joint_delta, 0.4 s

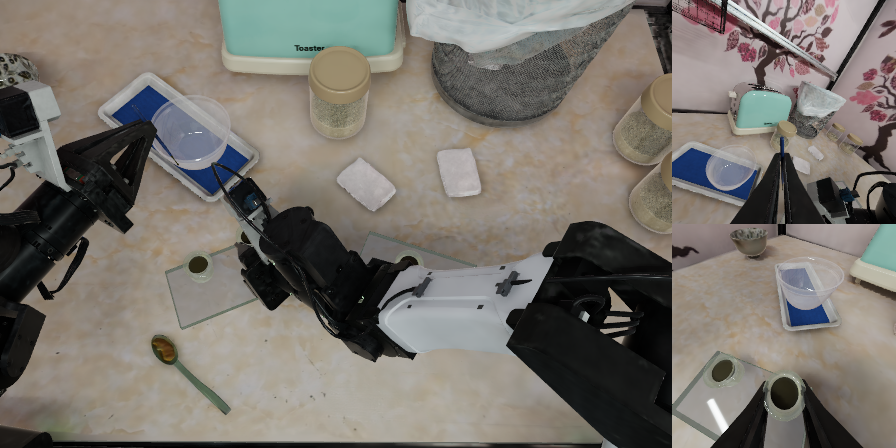R joints 59 112 52 25 9 6, 284 91 44, 57 60 -57, 72 -69 0, 34. L joints -6 59 16 44 25 -23, 317 187 225, 84 -55 2, -51 -78 37, 2. Camera -2 1 695, 43 -2 -90, 2 -100 3

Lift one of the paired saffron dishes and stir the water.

R505513487507513509486 L500504484501505497498
